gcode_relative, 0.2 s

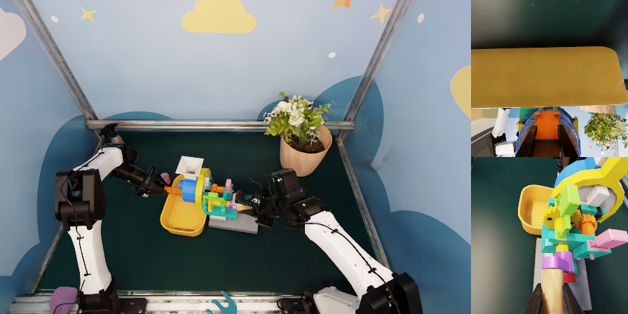R 256 -96 185, 29 72 -63, 95 -15 26, 21. L 378 191 97, -13 -82 -56, 99 -17 2, 22. Camera -117 -63 898, 63 0 -77, 0 -100 0

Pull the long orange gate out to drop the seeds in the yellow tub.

T1 G91 G1 X0.0 Y0.0 Z0.0 A0.0 B0.0 C0.0 S0.0
T2 G91 G1 X-0.5 Y-0.1 Z0.1 A0.0 B0.0 C0.0 S18.2
